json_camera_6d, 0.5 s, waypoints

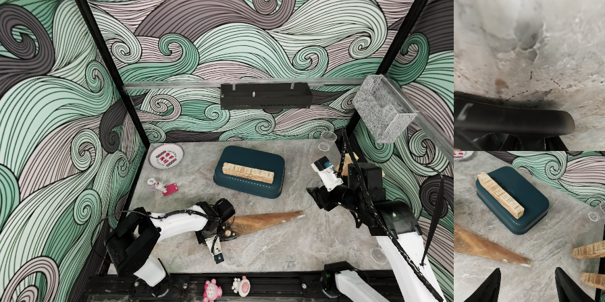R 295 115 681, -25 -9 96, 86 -47 18, 60. L -73 353 862, -6 58 81, -92 28 -27, 27. Camera 897, -3 -67 -74
{"right": {"position": [0.295, 0.115, 0.681], "rotation": [-0.440, -0.876, -0.200, 0.863, -0.474, 0.176], "gripper": 0.060}, "left": {"position": [-0.073, 0.353, 0.862], "rotation": [0.386, 0.765, -0.516, -0.920, 0.280, -0.274], "gripper": 0.027}}

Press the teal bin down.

{"right": {"position": [0.295, 0.114, 0.681], "rotation": [-0.438, -0.876, -0.202, 0.863, -0.472, 0.178], "gripper": 0.060}, "left": {"position": [-0.074, 0.351, 0.860], "rotation": [0.390, 0.763, -0.515, -0.918, 0.280, -0.281], "gripper": 0.042}}
